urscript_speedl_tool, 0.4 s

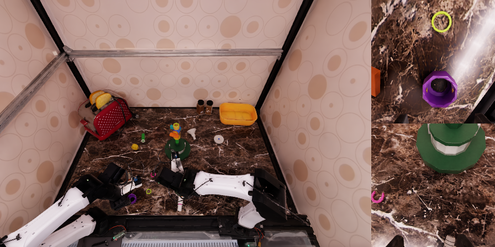R -39 763 334, -16 75 64, 98 4 20, 49. L -265 809 240, 23 96 14, 50 1 -87, 59. Camera 878, 1 77 64, 100 -1 0

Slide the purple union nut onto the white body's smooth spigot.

speedl(in_tool([-0.065, 0.002, -0.025, -0.06, -0.63, 0.21]), a=5) # right
rq_move(114) # right
speedl(in_tool([0.000, 0.000, 0.000, 0.00, 0.00, 0.00]), a=5) # left
rq_move(84) # left
